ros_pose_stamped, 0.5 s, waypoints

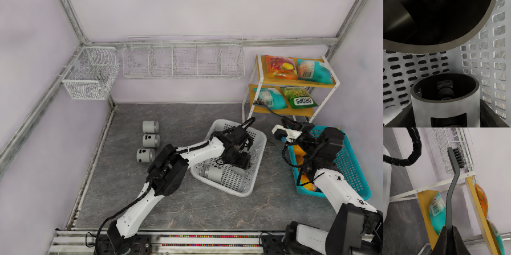R 388 -309 274, 93 37 -5, 17 -31 93, 8. L 323 -171 41, 7 -50 -87, -52 -76 39, 67. Camera -120 39 852, 63 2 -78, 1 -100 -2
right_pose: {position: {x: 0.3884, y: -0.3089, z: 0.2736}, orientation: {x: 0.505, y: 0.517, z: 0.632, w: 0.278}}
right_gripper: {position: 0.0082}
left_pose: {position: {x: 0.3234, y: -0.1711, z: 0.0414}, orientation: {x: 0.932, y: -0.255, z: 0.101, w: 0.238}}
left_gripper: {position: 0.0669}

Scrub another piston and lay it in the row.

right_pose: {position: {x: 0.3885, y: -0.3089, z: 0.2736}, orientation: {x: 0.505, y: 0.518, z: 0.632, w: 0.278}}
right_gripper: {position: 0.0000}
left_pose: {position: {x: 0.3257, y: -0.1495, z: 0.0911}, orientation: {x: 0.927, y: -0.230, z: 0.193, w: 0.224}}
left_gripper: {position: 0.0498}
